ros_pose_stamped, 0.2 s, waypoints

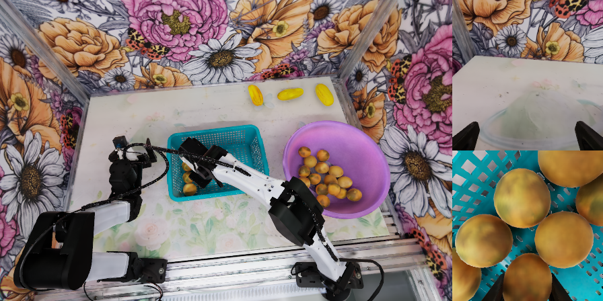R 309 103 35, 15 22 -96, 80 -60 -1, 40. L 392 340 116, 95 22 -23, 23 -97 1, 93. Camera 45 4 822, 42 2 -91, 2 -100 -1
right_pose: {position: {x: 0.3092, y: 0.1034, z: 0.0353}, orientation: {x: -0.888, y: -0.440, z: -0.117, w: 0.064}}
right_gripper: {position: 0.0405}
left_pose: {position: {x: 0.3923, y: 0.3396, z: 0.1162}, orientation: {x: -0.779, y: -0.095, z: -0.616, w: 0.068}}
left_gripper: {position: 0.0930}

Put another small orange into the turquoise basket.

right_pose: {position: {x: 0.3092, y: 0.1024, z: 0.0391}, orientation: {x: -0.888, y: -0.439, z: -0.117, w: 0.064}}
right_gripper: {position: 0.0353}
